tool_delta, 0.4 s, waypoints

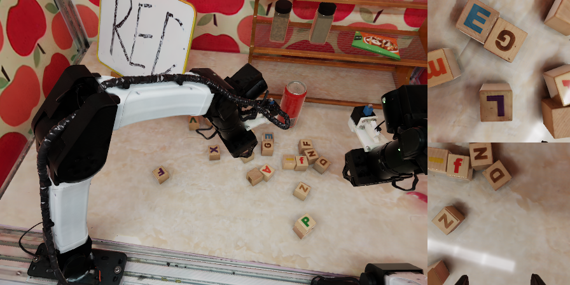R 297 550 308, -4 94 33, 99 -1 15, 45. L 66 618 421, 30 94 13, 45 -2 -89, 46. Camera 695, 0 82 57, 100 0 0

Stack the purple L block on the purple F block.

R500500500500500500501 L502498501502500499499
